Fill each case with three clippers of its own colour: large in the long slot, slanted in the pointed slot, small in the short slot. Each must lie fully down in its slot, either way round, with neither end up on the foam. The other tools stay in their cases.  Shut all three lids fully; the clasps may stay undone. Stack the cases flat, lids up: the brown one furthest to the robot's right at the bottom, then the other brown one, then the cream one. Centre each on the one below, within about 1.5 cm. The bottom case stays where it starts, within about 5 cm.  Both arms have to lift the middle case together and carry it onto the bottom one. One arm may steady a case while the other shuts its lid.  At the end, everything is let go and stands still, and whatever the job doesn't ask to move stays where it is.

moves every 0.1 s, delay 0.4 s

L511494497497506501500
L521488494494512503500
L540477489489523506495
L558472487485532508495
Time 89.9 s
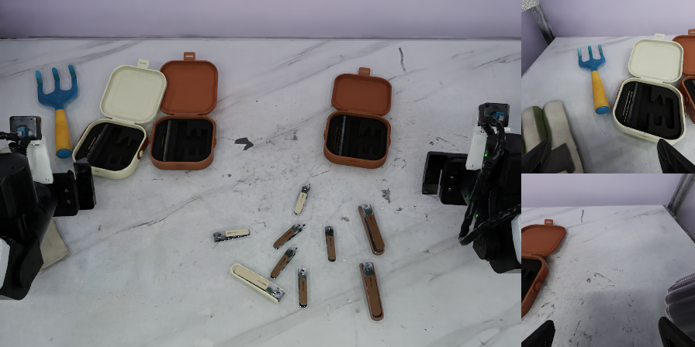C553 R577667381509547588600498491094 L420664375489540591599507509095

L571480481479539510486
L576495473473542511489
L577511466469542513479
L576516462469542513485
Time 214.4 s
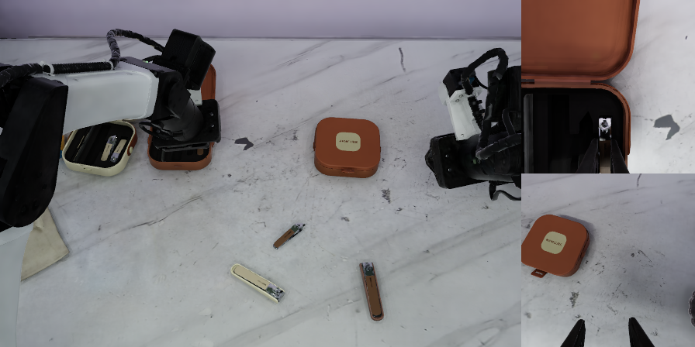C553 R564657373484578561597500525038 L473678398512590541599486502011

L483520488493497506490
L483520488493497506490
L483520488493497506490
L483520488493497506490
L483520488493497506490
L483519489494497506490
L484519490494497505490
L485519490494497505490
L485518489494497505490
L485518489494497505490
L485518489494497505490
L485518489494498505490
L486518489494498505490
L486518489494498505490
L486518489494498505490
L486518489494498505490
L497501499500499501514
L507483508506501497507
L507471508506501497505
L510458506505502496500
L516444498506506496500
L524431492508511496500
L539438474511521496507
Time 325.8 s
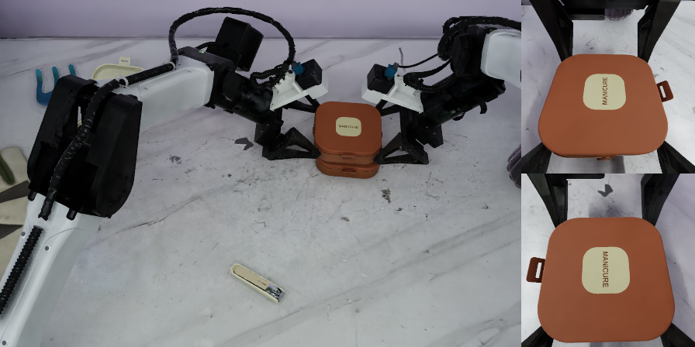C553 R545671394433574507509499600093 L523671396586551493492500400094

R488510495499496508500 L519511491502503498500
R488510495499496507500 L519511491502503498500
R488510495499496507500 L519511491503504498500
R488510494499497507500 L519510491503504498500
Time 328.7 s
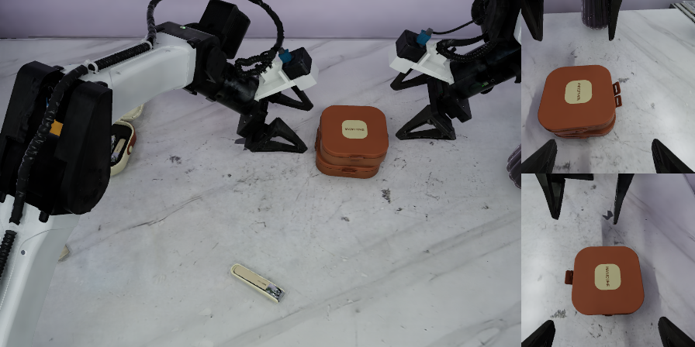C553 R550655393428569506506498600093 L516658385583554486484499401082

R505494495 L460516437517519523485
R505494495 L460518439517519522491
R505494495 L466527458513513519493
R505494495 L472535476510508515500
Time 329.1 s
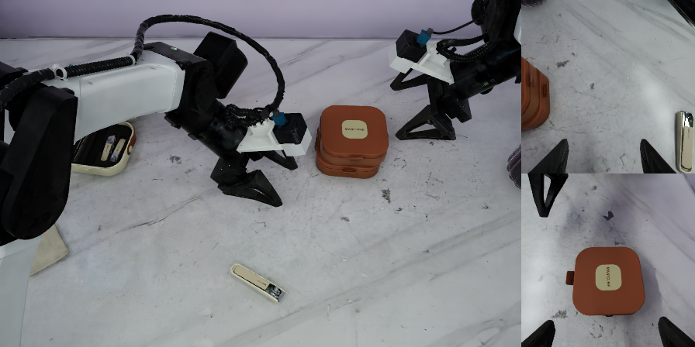C553 R549655393427569506506498600093 L508661362570567477468501405064

R505494495 L479529497508503510500
R504494497 L484520504507501508500
R503495498 L488510509506500506500
R502495499 L488508507505500505500
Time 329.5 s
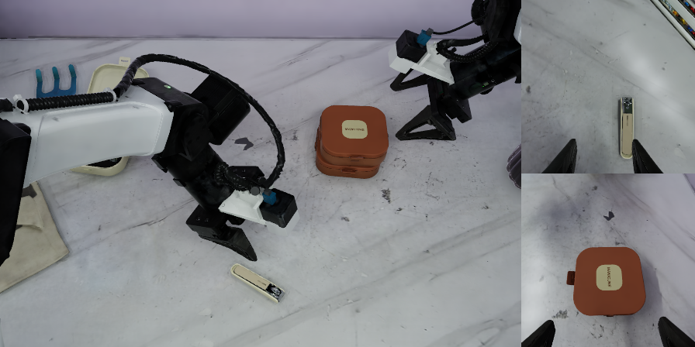C553 R549655393427569505506499600093 L500665339552581473447506416048

R501496499 L488508506504499505500
R501496499 L488508505503499505500
R501496500 L488508505503499506500
R501496500 L487508504503499506500
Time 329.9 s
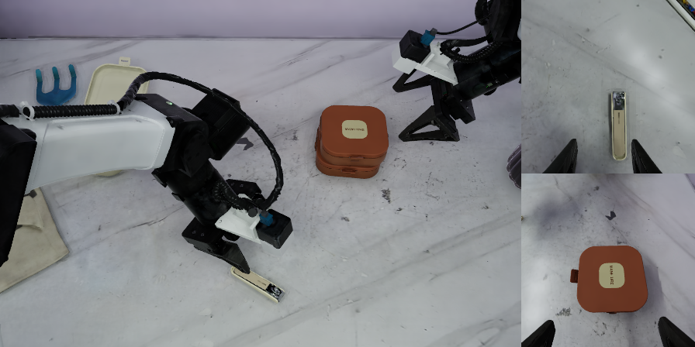C553 R550654392427568505506499600093 L498669338549583475445508417048

R501496500 L487508504503499506500
R501496500 L488508504503499505500
R501496500 L488508504503499505500
R501496500 L488508504503499505500
R501497500 L487508504502499506500
R501498500 L487508503502499506500
L487508503502499506500
L488508504503499505500
L488508504503499505500
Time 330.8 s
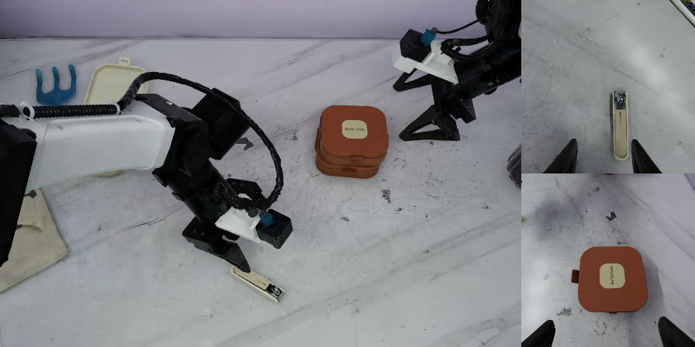C553 R550654392427568505506499600093 L498669338549583475444508417048

L488508504503499505500
L487508504502499506500
L487508503502499506500
L489507502502499505500
L490506502502499504500
L490506502501499504500
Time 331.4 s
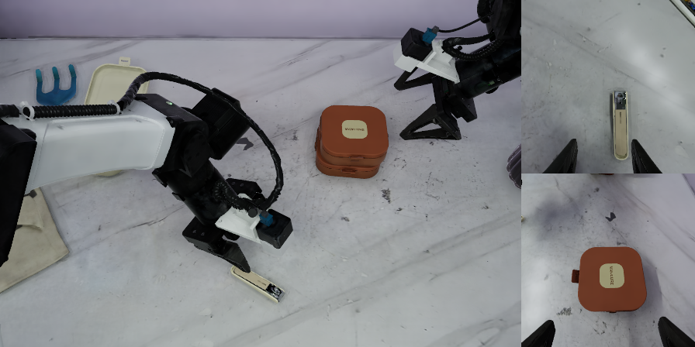C553 R550653392427568505506499600093 L498669338549583475444508417048

L491505502501499504500
L491505502501499504500
L492505503502499504500
L491505503502499504500
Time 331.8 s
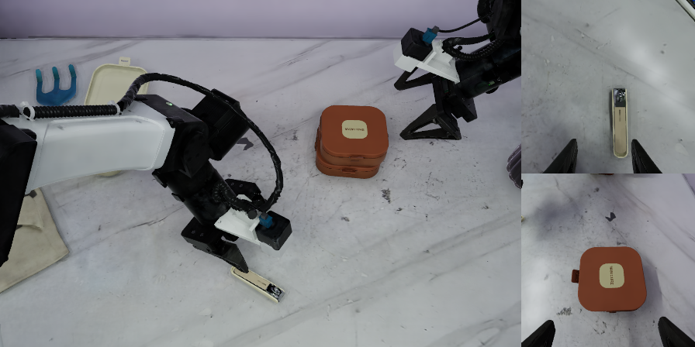C553 R551653392427568505506499600093 L497670338548584476444508417048

L491505503502499504500
L491505503502499503500
L492505503501499503500
L492505503501499503500
L492504502501499503500
L492504502501499503500
L492504502501499503500
L492504502501499503500
L497512496499499505500
L502519490497499506500
L503524487496499507500
L503528485494498508500
L499526490494498507500
L496522494495497507500
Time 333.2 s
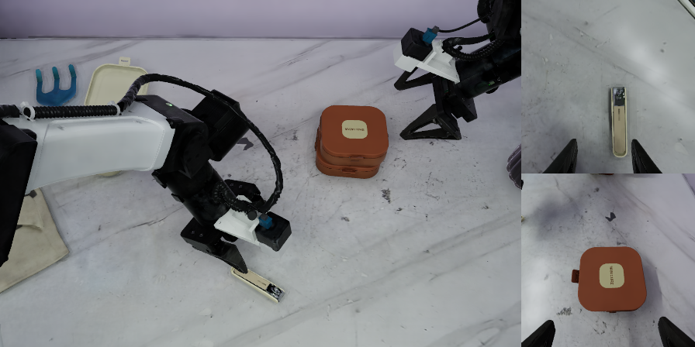C553 R551653392427568505506499600093 L497670338547585476444508417048

L495517497497497506500
L495512498498498505500
L495511498499498504500
L494510498499499504500
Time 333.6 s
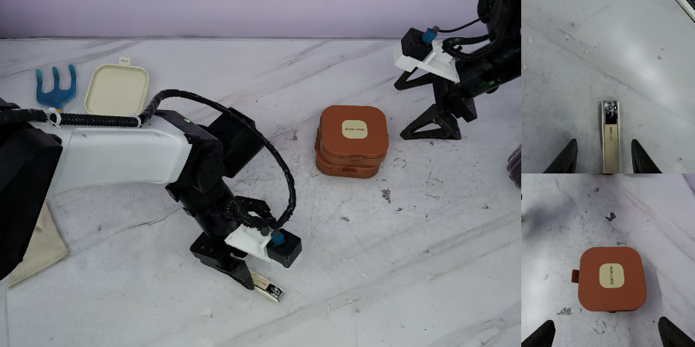C553 R551653392427568505506499600093 L499675334544585472443503418048

L494510498498499504500
L494510498498499504500
L494510498499499504500
L495510499499499504500
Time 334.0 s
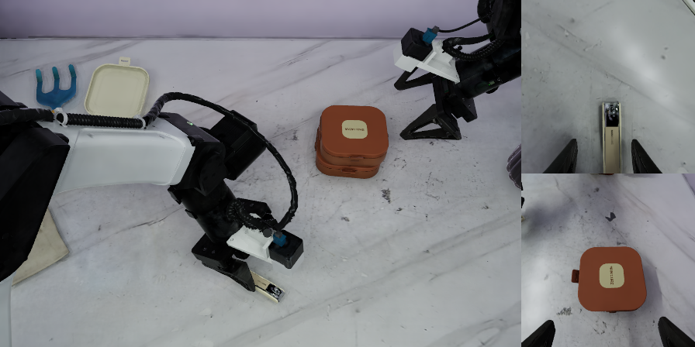C553 R551653392427568505506499600093 L500677334544585472444502417048

L494510498498499504500
L494509498498499504500
L494510498498499504500
L494510498498499504500
L494510498498499504500
L494510498498499504500
L494509498498499504500
L495508498499499504500
L496505499499499503500
L496504499
L496504499
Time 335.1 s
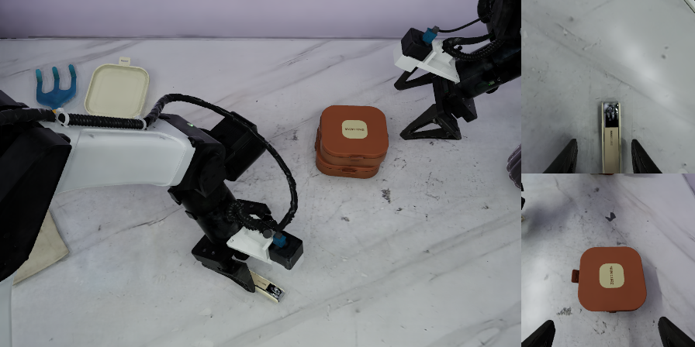C553 R551653392427568505506499600093 L500677334543586472444501417048

L496504499
L496503499
L496503499
L497503499
L497503499
L497503499
L497503499
L496503499
L497503499
L497502499
L497502499
L498501498
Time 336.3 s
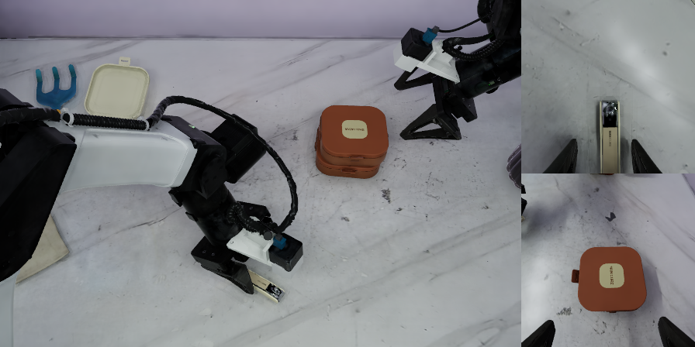C553 R551653392427568505506499600093 L499678334542586472444500417048

L498501498499499501463
L498501499499499501463
L498501498499500501480
L498501499500500501494
L498501499500500501494
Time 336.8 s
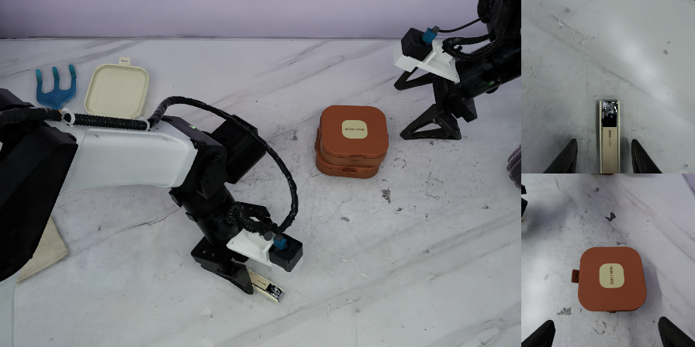C553 R551653392427568505506499600093 L499679334542586472445500417039

L498501499500500501494
L498501499500500501504
L498501499
L498501499
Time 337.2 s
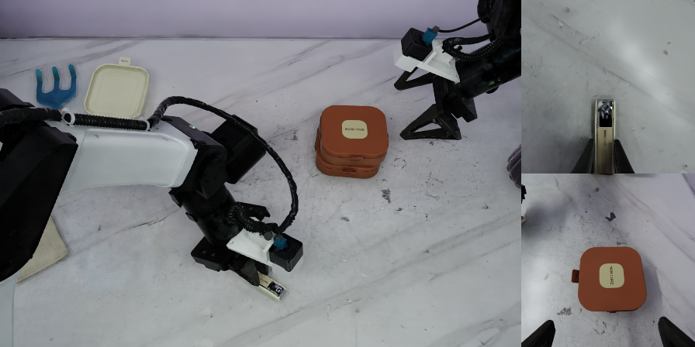C553 R551653392427568505506499600093 L499679334542586472445499417017

L498501499
L498488499
L498475499
L487462509501491501500
L479448521503482500500
L466452539506469499500
L453465552507458499500
L445482556506452500500
L445492557506451500500
L448490561508450500500
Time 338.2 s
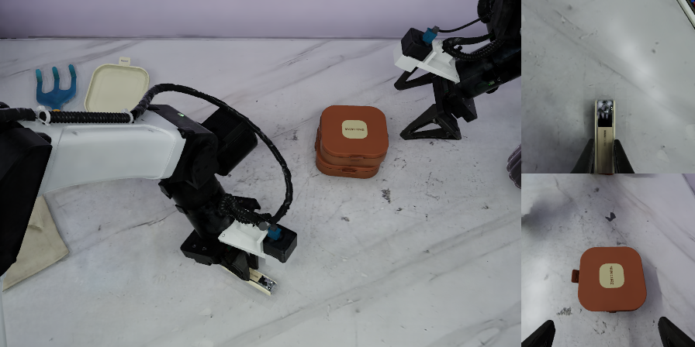C553 R551653392427568505506499600093 L494672336541588475453497412017

L449486566511450499500
L448483568513449499500
L446482569514449500500
L444482569514448500500
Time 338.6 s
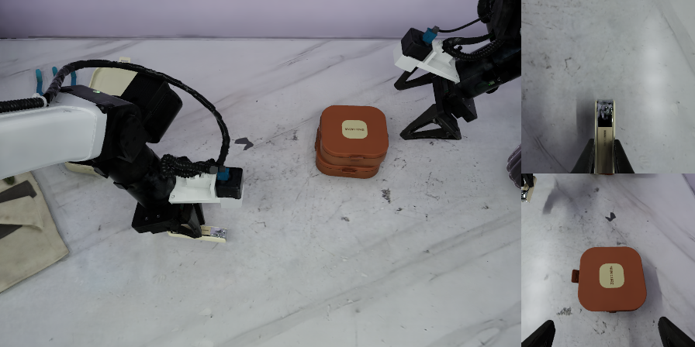C553 R551653392427568505506499600093 L477669348543590494492497400017

L443481570514448501500
L441481572514447501500
L439482575514447502500
L444488570514452502500
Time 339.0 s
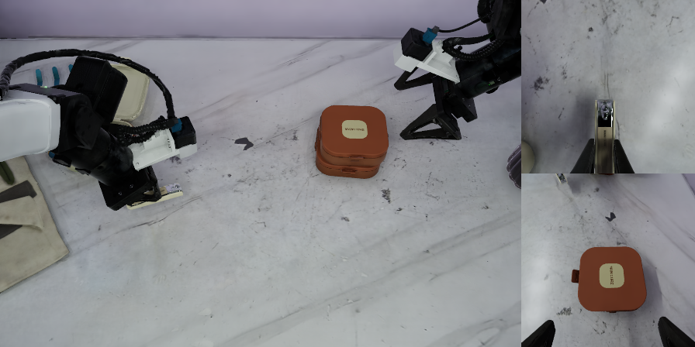C553 R551653392427568505506499600093 L457669367534592522548503412017

L448493563514456502500
L465501546512470501500
L479505534511481500500
L490498525511490500500
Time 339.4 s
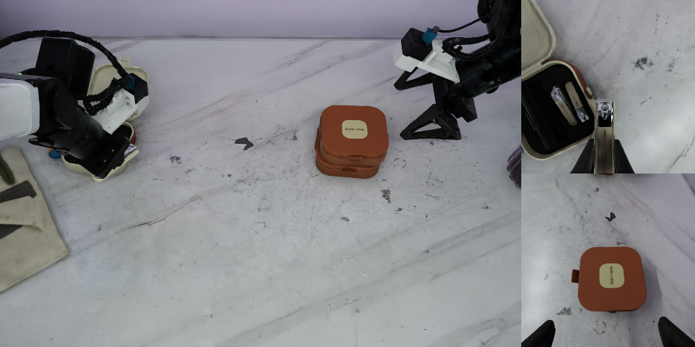C553 R551653392427568505506499600093 L440669383513591539584511447017

L493495520509494500500
L494494515507496500500
L495494513507497500500
L495493513506497501500
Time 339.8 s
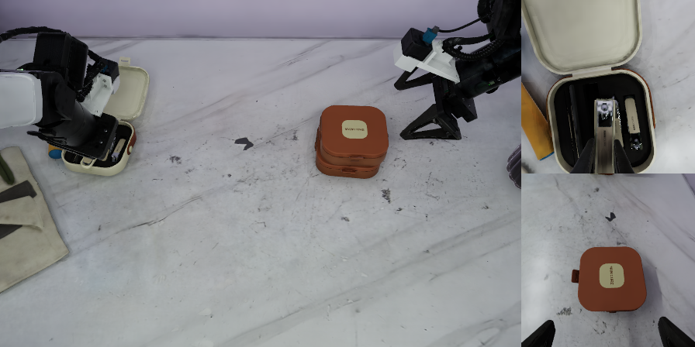C553 R551653392427568505506499600093 L431674393500589545595514472017

L495494512506498501500
L496494512506498501500
L496494512506498500500
L496494512506498500500
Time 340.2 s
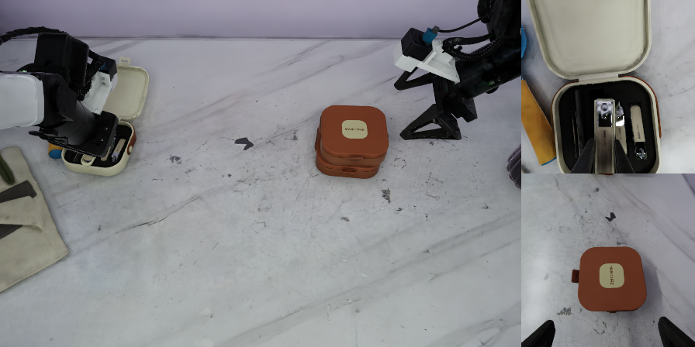C553 R551653392427568505506499600093 L430674394498589546596515475017

L496494512506498500500
L496494511505499500500
L496494511505499500500
L496494511505499500500
L496494511505499500500
L496494511505499500500
L497494511505499500500
L499494509505499500500
L500494507504500500500
L500494506503500501500
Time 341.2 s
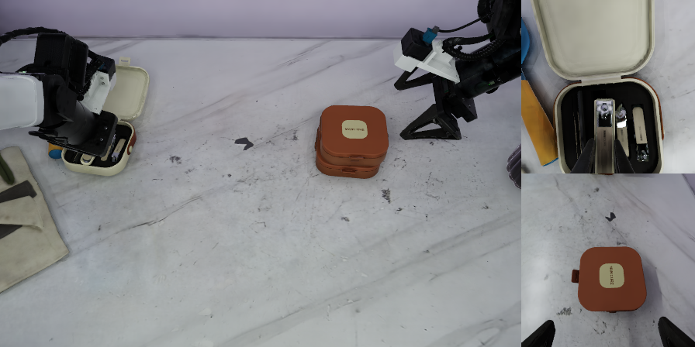C553 R551653392427568505506499600093 L430674395498588547596515476017

L500495504
L500495504
L500495504
L501495504
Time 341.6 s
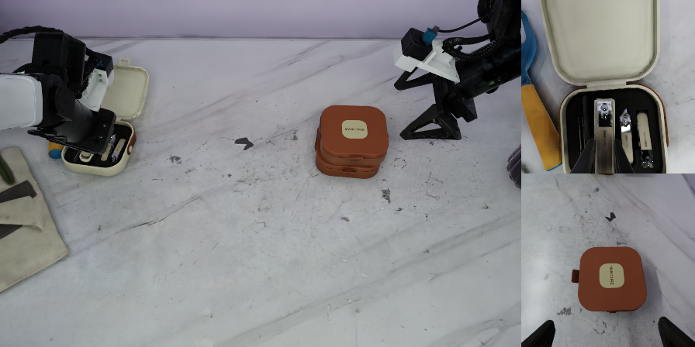C553 R551653392427568505506499600093 L429673396498587549596515477017

L501496504
L501496504
L500495504
L500495504
L501495504
L501496504
L501495504
L501496504
L500496504
L500495504
L501495504
L501496504
L501505502500500500500
L500513500497500500500
L501518497496500501500
L501517494495500501500
L501518488493500500500
L501520484491501500500
L504522481489501499500
L508524478488502499500
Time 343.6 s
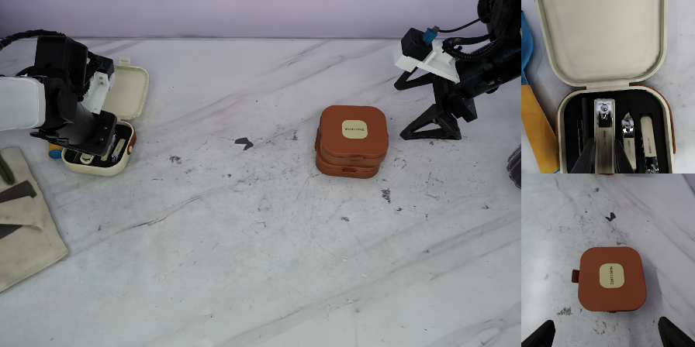C553 R551653392427568505506499600093 L429676397497587549596516478017

L509525478488503498500
L509526478488503498500
L510526478488503498500
L511527478487503497500
L511527478487503497500
L511527478488503497500
L511527478488503497500
L511527478488503497500
L511527478488503497500
L511527478488503497500
L511527478488503497500
L511527478488503497500
L508490495500502498500
L504453512512501499500
L502458509510497499500
L501464505508494500500
L501478503504494500500
L503490501500496500500
L503497500499498500500
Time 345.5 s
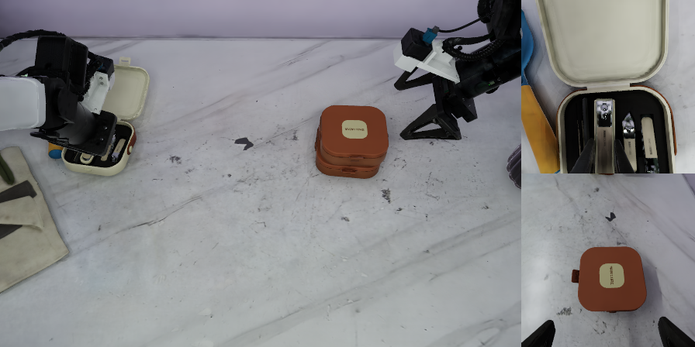C553 R551653392427568505506499600093 L429674397497587550596516478017

L503503501498499500500
L503506501498500501500
L503509501497500501500
L504504502
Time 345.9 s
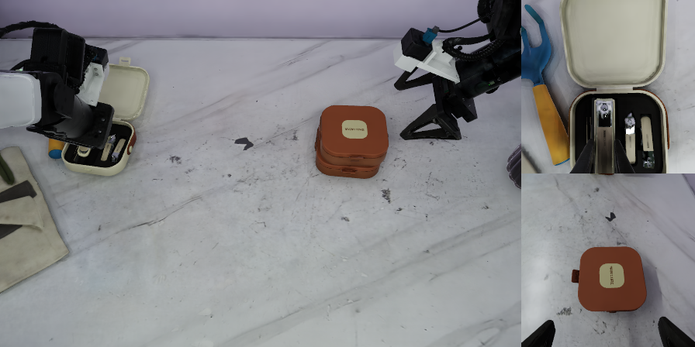C553 R551653392427568505506499600093 L428671397495586552597516483017

L504501502499500501500
L504497503
L504496504
L504496504
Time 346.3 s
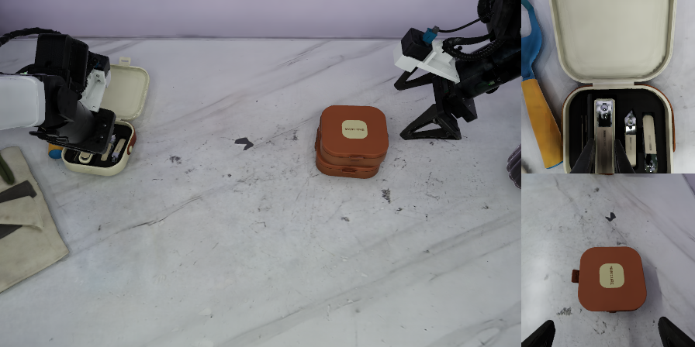C553 R551653392427568505506499600093 L428675396494587548597516483017

L504496503
L504496503
L504496503
L503496503
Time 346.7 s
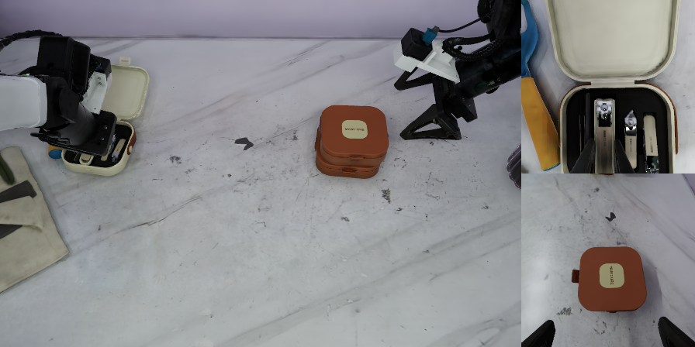C553 R551653392427568505506499600093 L428676396494588548597516483017

L504496503
L504496503
L504496503
L503496503
L504496503
L503496502
L502496502
L502496502
L502496502
L502496502
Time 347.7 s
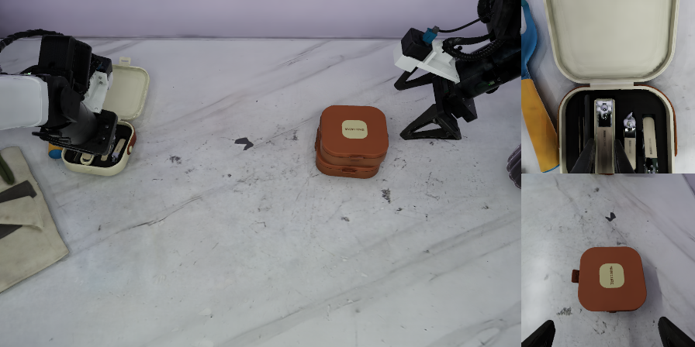C553 R551653392427568505506499600093 L429676396494588548597516483017

L502496502
L502496502
L502496502
L501498501
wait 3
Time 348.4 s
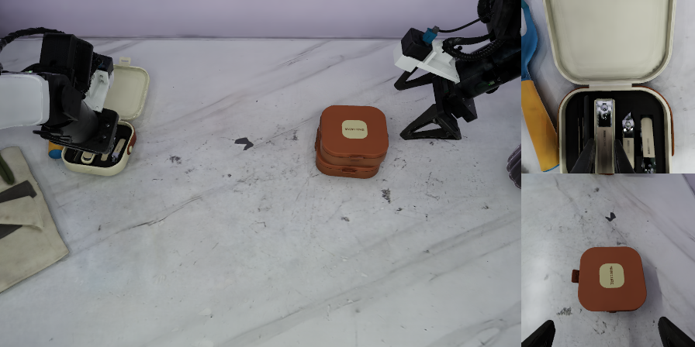C553 R551653392427568505506499600093 L429675397494588548597516483017

L500505499499500500500
L500511498497500500500
L500515495496500500500
L500516492495500500500
L500512489494500499500
L500515486493501499500
L505517483492502498500
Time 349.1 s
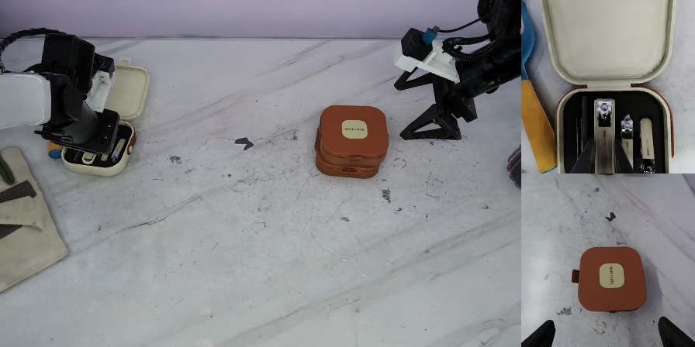C553 R551653392427568505506499600093 L429676396493588546597516483017

L510520480490503497500
L513521480490504497500
L515521480490505496500
L517521480490506496500
L517522480490506495500
L515522480490505495500
L514521480490505495500
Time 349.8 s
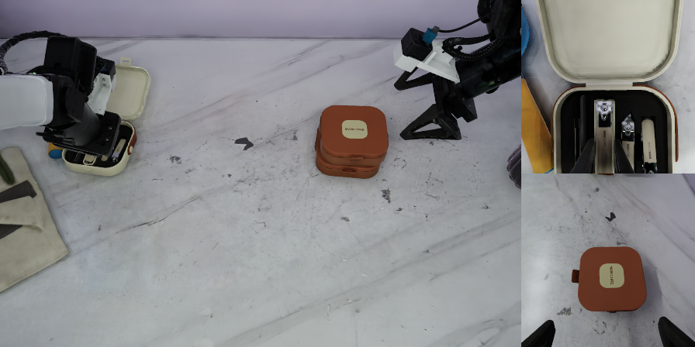C553 R551653392427568505506499600093 L429677396493589546597516483017

L513521480490505495500
L513521480490505495500
L513521480490505496500
L513521480490505496500
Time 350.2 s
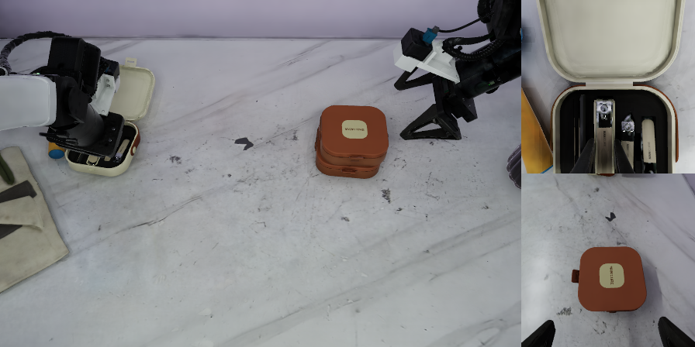C553 R551653392427568505506499600093 L431677396494589546597516482017

L513521480490505496500
L512521480490505496500
L512521480490505496500
L512520481490504496500
L511520482491504496500
L511520482491504496500
L510520482491504496500
L510520482491504496500
L508515487494503497500
L506510491496501498500
L510508491498500499500
L514505490499499500500
L527505484499498500500
L535506478499497500500
L540506472498496499500
L542506468497496499500
L539506467496494499500
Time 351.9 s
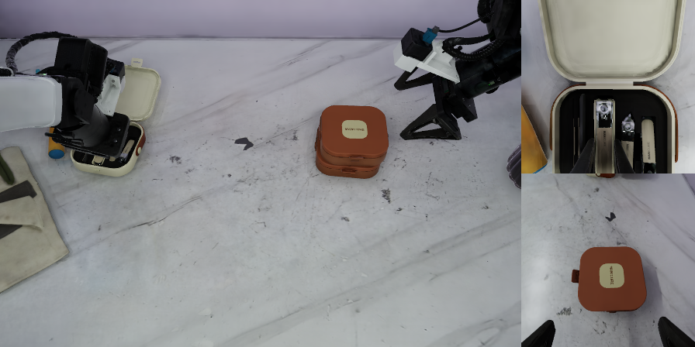C553 R551653392427568505506499600093 L433677396494589546597516481017

L537506467496493499500
L535505466496493499500
L534505465496493500500
L534505466496493500500
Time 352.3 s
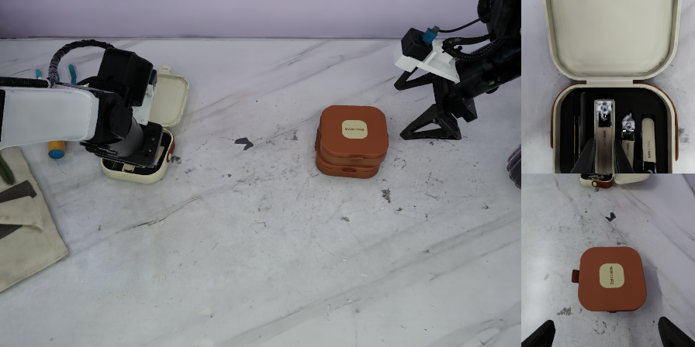C553 R551653392427568505506499600093 L448677391493587548597517483017

L533505466496493500500
L533505468496493500500
L533504471496492500500
L528505476496493501500
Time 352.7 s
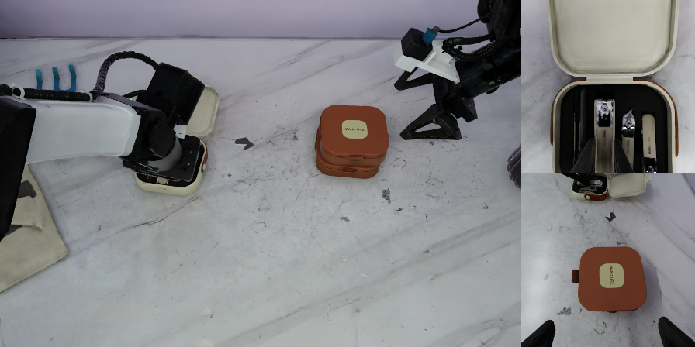C553 R551653392427568505506499600093 L462677384492587548598517486017

L522505480497493501500
L508505486498494501500
L498505491498495502500
L493505495498496502500
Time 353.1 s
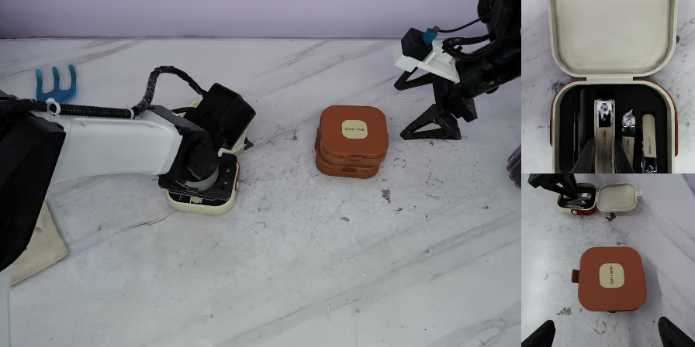C553 R551653392427568505506499600093 L474677377492588547598515488017

L492504496498497502500
L493504497498498502500
L493504497498498502500
L493504497498498502500
